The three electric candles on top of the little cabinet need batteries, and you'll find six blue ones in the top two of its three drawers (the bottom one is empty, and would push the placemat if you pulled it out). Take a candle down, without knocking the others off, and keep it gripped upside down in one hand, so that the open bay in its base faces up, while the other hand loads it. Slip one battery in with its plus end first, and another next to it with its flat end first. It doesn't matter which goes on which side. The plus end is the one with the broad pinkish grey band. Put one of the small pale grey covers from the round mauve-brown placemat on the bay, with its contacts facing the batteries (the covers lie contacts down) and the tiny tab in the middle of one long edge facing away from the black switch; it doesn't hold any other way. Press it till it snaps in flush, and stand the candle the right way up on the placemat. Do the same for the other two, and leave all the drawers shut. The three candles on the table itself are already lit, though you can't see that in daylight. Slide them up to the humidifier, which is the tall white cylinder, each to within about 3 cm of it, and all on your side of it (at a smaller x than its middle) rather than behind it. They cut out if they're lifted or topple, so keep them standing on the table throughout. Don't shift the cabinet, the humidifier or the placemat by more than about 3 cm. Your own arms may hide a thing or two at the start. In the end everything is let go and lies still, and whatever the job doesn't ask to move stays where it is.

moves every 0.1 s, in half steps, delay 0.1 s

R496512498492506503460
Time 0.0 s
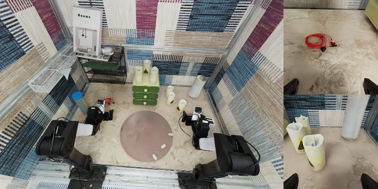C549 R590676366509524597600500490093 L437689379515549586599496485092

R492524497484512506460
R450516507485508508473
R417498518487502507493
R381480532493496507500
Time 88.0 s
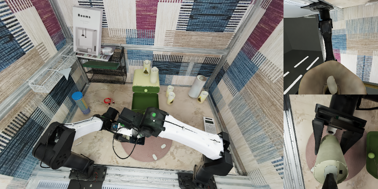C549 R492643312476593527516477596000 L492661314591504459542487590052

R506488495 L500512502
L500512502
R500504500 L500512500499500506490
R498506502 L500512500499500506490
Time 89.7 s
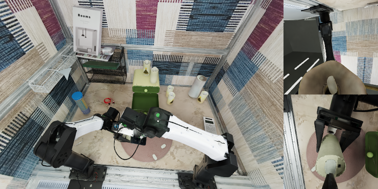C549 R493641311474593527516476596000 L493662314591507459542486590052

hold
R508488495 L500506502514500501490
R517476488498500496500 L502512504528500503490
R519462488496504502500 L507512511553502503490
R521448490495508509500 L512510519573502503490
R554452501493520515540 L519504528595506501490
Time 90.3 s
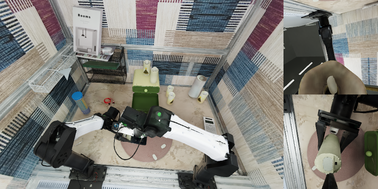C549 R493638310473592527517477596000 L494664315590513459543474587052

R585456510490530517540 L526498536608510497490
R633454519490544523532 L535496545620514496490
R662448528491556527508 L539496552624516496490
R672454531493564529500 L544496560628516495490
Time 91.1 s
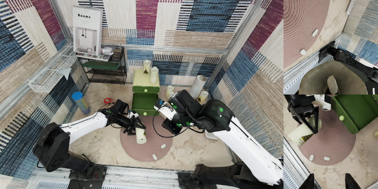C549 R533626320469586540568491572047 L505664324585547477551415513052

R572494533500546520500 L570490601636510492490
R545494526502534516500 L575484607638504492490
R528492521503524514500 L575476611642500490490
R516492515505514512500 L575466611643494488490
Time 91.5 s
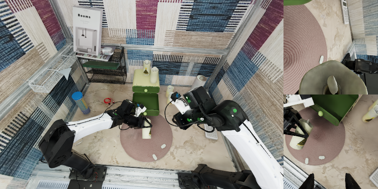C549 R545627325475586545585497553047 L515667333584554498549423460052

R511492511505510510500 L573464611643488486490
R507490505505506508500 L562482598636482488490
R504488502505504508500 L553494585626476489490
R504488500507502505500 L537504569608474491490
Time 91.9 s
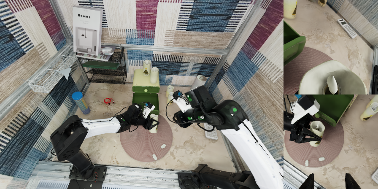C549 R546627327475585546587499549047 L526669343585547523546453424052

R504488500507502505500 L528502558595474488490
R504488502507502505500 L517492547575476486490
R506490499504502504500 L512486535561478484490
R504494500 L503484530544482481490
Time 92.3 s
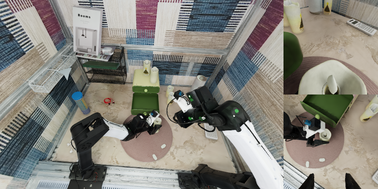C549 R546626327474584548588500548047 L532683347582538543550490414052

L499490526532486483490
L492500525523488486490
L490504521519488488490
L485512516513490493490
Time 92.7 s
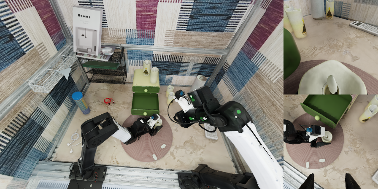C549 R546626327473583548588500548047 L534686348582530549552498414052

L483518514508490497490
L481518510506490499490
L479518510502490502490
L479518508502490502490
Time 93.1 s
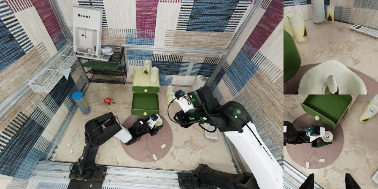C549 R546625327473583548588500548047 L535686349583525550552499415052

L479518508502490504490
L479518508502490504536
L479518508502490504536
L481518508500492504530
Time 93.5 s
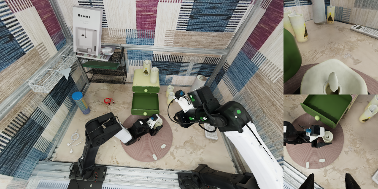C549 R546625327473583548588500548047 L535686349583525551552499415056

L491498509504494500500
L499482508505496493500
L503480506505498493500
L502484504504500496500
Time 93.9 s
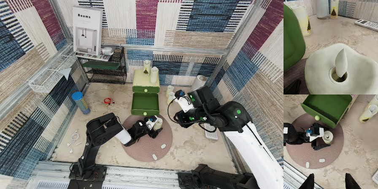C549 R546626327473583548588500548047 L532690350580528554556501417086

L502490502
L502494500
L502494498
L502494498
L502494500
L502494500
L502494500
L502494500
L502494500
L500494500
L502494500
L495500494495500507500
L487508491489500515500
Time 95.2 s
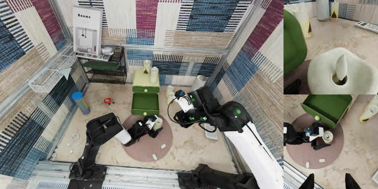C549 R546626327473583548588500548047 L532689350580527554556501417086

L483470488489500515500
L477434486489500513500
R502500504502504500500 L469398487493498509500
R505498508502508500500 L463384492495498507500
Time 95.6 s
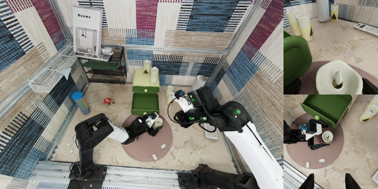C549 R546626327473583548588500548047 L530678349579529554556501417086

R498494522506518501500 L434396499493492509500
R487492535508526503500 L408412505491486509500
R455498557515532507500 L375432513489478511500
R425504572519534508500 L357450512489474511500
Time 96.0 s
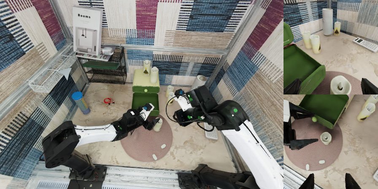C549 R546626328476584549590501543047 L522656348579525556558501419086

R398530583521536510500 L346474511487470513500
R388556588521542510500 L341492514483466514500
R390582589523546512500 L341500518485462512500
R395588591525550514500 L339498520485458510500
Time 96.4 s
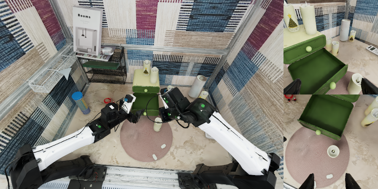C549 R529635339482581556595500531047 L495637352567521571573501431086

R408596588530552515500 L346500524489456507500
R416600585530552515500 L354498529490454505500
R437602573527546511500 L381500532490460503500
R450600565525540510500 L403500534492464501500
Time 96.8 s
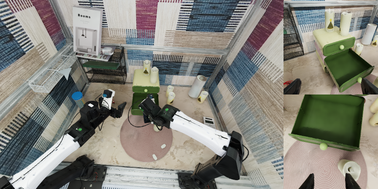C549 R514656349494578563599499511047 L468630356547520586588502452086

R467578554523528506500 L437502532494476499500
R473560547520520504500 L459502530496482498500
R482530564523512506500 L480502524496490498500
R488510584525510506500 L492504521496494498500
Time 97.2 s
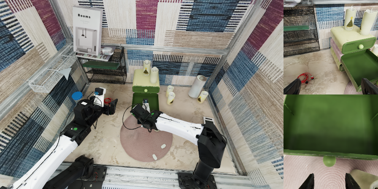C549 R508672357501574567600499500047 L457631361534522591594502465086

R496488605537508504500 L498500516
R500468623548506501500 L497494514
R500458625562504500500 L497490512
R504460622568504499500 L497490510
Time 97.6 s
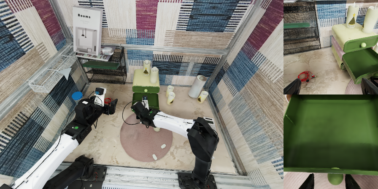C549 R507674370500565576600503498047 L456633362533524591594502466086

R513490605560504492500 L499490510
R520516595547504487500 L499490510
R519512591533506489500 L499490510
R517498591525506493500 L499490506
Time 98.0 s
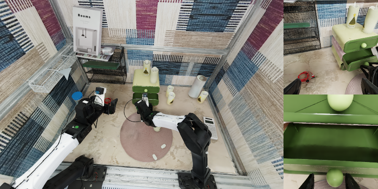C549 R509677386501546589600500499047 L457633362533524591594502466086

R510476581520508498500 L498492502
R501456574519506504500
R497458551515504505500
R495470533510502503500
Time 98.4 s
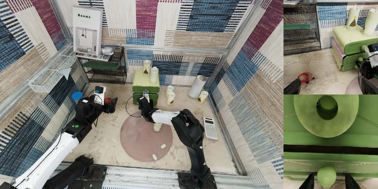C549 R512678396505541591600497496047 L456631363532523592594501466086

R494486519508500501500
R493494513
R493496511
R495494511
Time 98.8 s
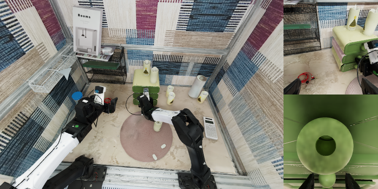C549 R512675399505539592600498495047 L456631363532523592594501466086

R495494511
R495494511
R495492509
R497490506
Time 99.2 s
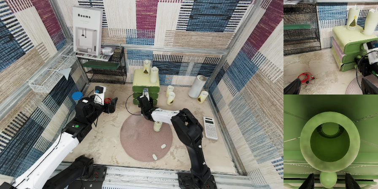C549 R511676400505538592600498495047 L456631363532523592594501466086

R498490504
R498490502
R498490502
R500490502
R500490502
R500492502
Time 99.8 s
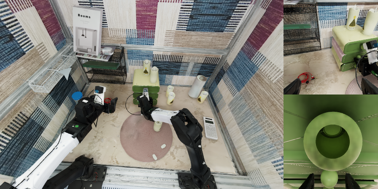C549 R511676400505537593600498495047 L456631363532523592594501466086

R500494502
R500494502
R500496500
hold
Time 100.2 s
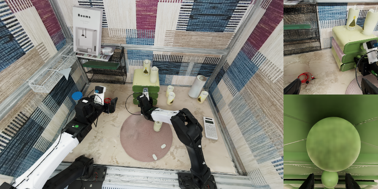C549 R511675401505537593600499495047 L456631363532523592594501466086

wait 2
R502500484498502500500
R505502465498504500500
R506500441493502495500
R512496418489502491500
R507448425491500493500
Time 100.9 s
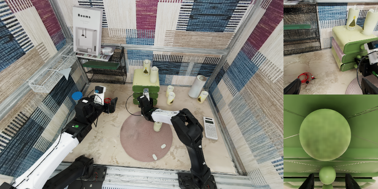C549 R512675399506537593600499494047 L456631363532523592594501466086

R502406441494500497500
R507398465496502498500
R508408481498502498500
R508454499493502495500
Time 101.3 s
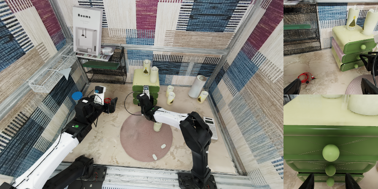C549 R510659394503534594600502496047 L456631363532523592594501466086

R513496511489502491500
R516522519487502487500
R514538523485502487500
R510554519482500486500
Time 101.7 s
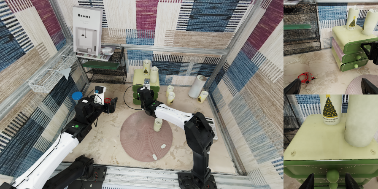C549 R510649397503529596600506495047 L456631363532523592594501466086

R505558510480498486500
R500554496482496486500
R501548494483498488500
R503548492485498487500
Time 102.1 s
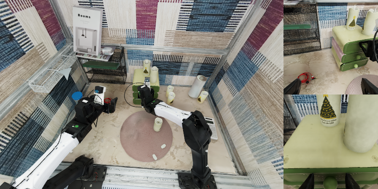C549 R511650400504530595600505494047 L456631363532523592594501466086

R503548492485498487500
R503548494485498489500
R503548494485498489500
R503544492485498489500
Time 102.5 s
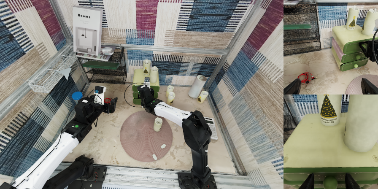C549 R511651400504532595600504494047 L456631363532523592594501466086

R503534492489498491500
R501520492493498495500
R499508494
R499506494
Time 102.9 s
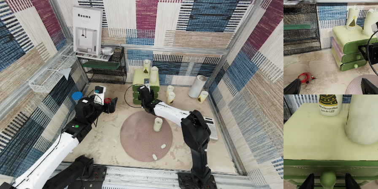C549 R511655400505536593600500495047 L456631363532523592594501466086

R500506496
R500504496
hold
hold
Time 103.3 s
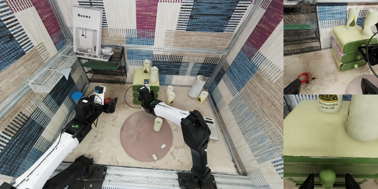C549 R511656400505537593600499495047 L456631363532523592594501466086

R502496500
R500494500
R500494500
R500492500
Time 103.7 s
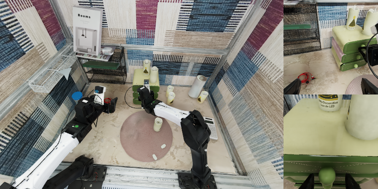C549 R512657399505537593600498495047 L456631363532523592594501466086

R500492502
R498492500502502502495
R496494500502502502495
R496492502502502502492
R496492504502502502492
R496492502502502502492
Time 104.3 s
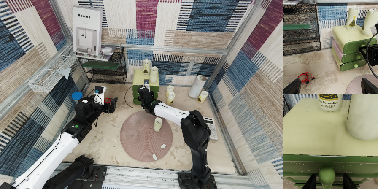C549 R512657399505537593600498495040 L456631363532523592594501466086

R496492502502502502492
R498492504502502502492
R498490504502504502492
R501490490502506502492
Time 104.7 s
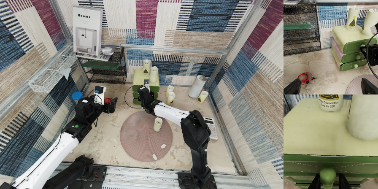C549 R511657399505537593600499496027 L456631363532523592594501466086

R506488477504508502492
R505488451504508502492
R504490423502508502495
R505490407502508502495
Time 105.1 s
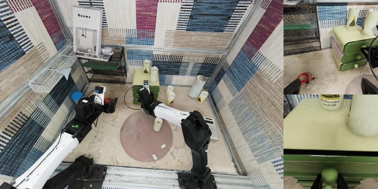C549 R511657396505537593600499496023 L456631363532523592594501466086

R505490405502508502506
R505490405502508502500
R507490407502508502500
R505490407502508502500
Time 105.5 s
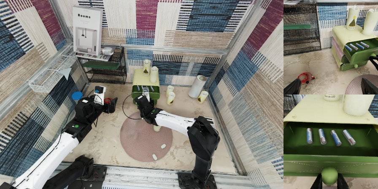C549 R510657382505537593600499495023 L456631363532523592594501466086

R503490407502506502500
R502490421
R501490434502502500500
R501490454
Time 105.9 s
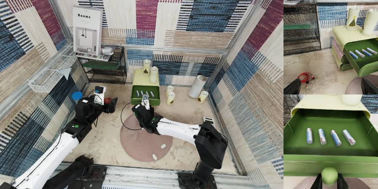C549 R509657369505538593600499495023 L456631363532523592594501466086

R503490468
R502488480
R502488484
R503488486
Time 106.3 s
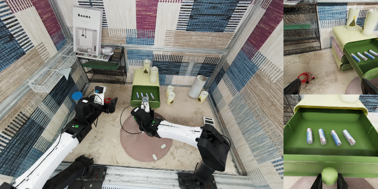C549 R508657365506537593600499495023 L456631363532523592594501466086

R505488485
R505488487
R503488488
R503488490
R504488496
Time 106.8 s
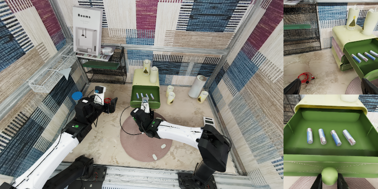C549 R508657364506538593600498495023 L456631363532523592594501466086

R504488498
R504488502
R504490502
R504490504
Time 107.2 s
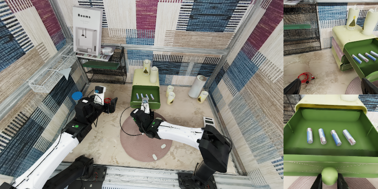C549 R508657363505538592600498495023 L456631363532523592594501466086

R504490504
R502490504
R502490504
R502490504
R502490504
R502490504
R502490504
R502492504
R502492504
R502494504
R500494502
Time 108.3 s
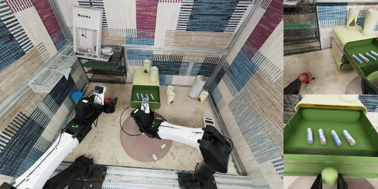C549 R509657363505538592600498495023 L456631363532523592594501466086

R500494502
R500494502
R502494502
R500494502
R500494502
R500496502
R500496502
R500496502
R500496502
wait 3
R500496500502500504525 L511490507502502498500
R500496500502500504525 L521478514506506497500
R498510498496498500514 L556470533506512497500
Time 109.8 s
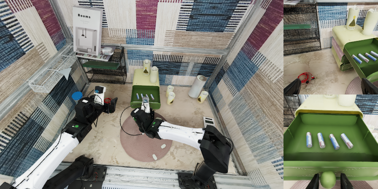C549 R509655363507535593600498493033 L456631363532523592594501466086

R495542494487496491500 L585460548508518497500
R490554481482492486500 L623458564508526497500
R487552467480490484500 L638460573506526497500
R493544467478486484500 L645466580506524497500
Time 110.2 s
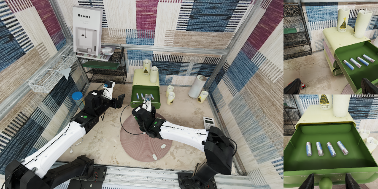C549 R511649364509530595599503489047 L470630371541525587590501457086

R495532466476484484500 L649468582506522495500
R522504496477486488500 L645474582506520495500
R543486524479490492500 L643478582506518495500
R570480559482494498500 L624482574506514495500
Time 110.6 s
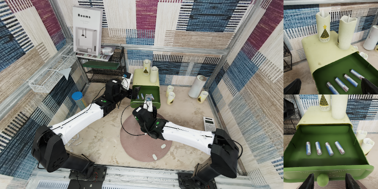C549 R513644362509530595599503490047 L494628385552527581584500447086

R595484583486500499500 L609486565506510495500
R599528589488500497500 L579492548506506497500
R591566589488496497500 L560496536506506497500
R572616581490492497500 L538502522
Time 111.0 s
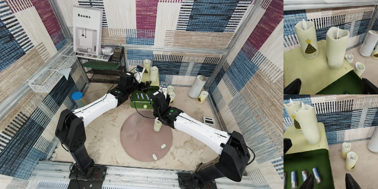C549 R535633376520527594597509477047 L509627396556525579582500442086

R562656574487490495500 L528502515
R541694564485484493500 L523500508
R528712559485482493500 L520498504
R517724545483480496500 L518496502
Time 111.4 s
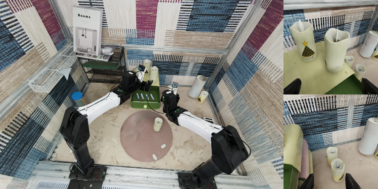C549 R552644386529524593594509468047 L511628398556525579582500442086

R512724535481480496500 L518498502
R504706522482480498500 L518498502
R501688512480480498500 L518498502
R490652503482480500500 L516500502
